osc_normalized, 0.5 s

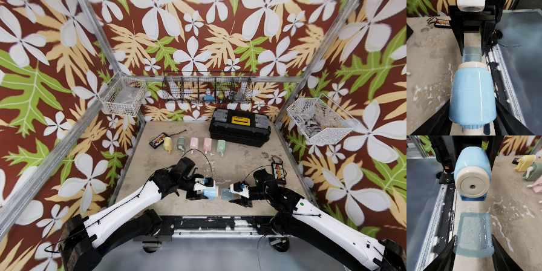R 117 -75 125, 6 83 -56, 100 -8 -1, 53. L 128 48 158, -8 -74 -67, -100 9 1, 57. Camera -44 63 795, 63 0 -78, 0 -100 0

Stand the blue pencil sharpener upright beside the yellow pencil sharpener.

[0.002, 0.000, 0.000, 0.000, 0.000, 0.000, 0.74, 0.000, 0.000, 0.000, 0.000, 0.000, 0.000, 0.67]
